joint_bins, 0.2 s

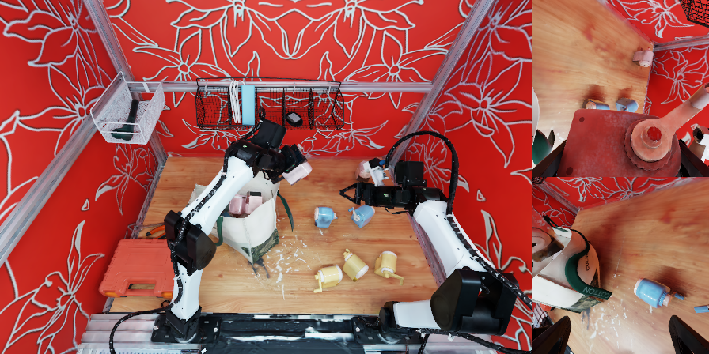R joints -4 80 68 -41 -42 3, 350 -215 237, 50 65 -58, 33 -76 -57, 88. L joints -32 114 124 -55 16 -58, 413 -25 296, 42 -60 -68, 16 -69 71, 86. Camera -135 67 880, 65 0 -76, 0 -100 0

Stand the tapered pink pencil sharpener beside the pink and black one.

128 129 127 140 120 128 247 126 138 134 130 136 129 125
